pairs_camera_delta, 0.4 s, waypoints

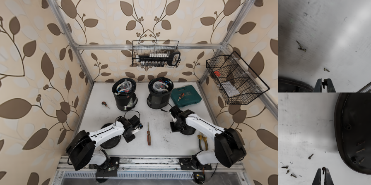R 272 284 864, 1 60 80, 100 -6 4, 3. L -74 326 838, 3 60 80, 53 67 -52, 7. Camera 909, -2 -61 -79

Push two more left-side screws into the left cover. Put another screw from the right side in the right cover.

R: position x=+53 y=-45 z=+43 rotation rx=-0.8 ry=+9.6 rz=+11.7 grip=-3 | L: position x=-106 y=+21 z=-6 rotation rx=-1.3 ry=-14.1 rz=-16.5 grip=-5
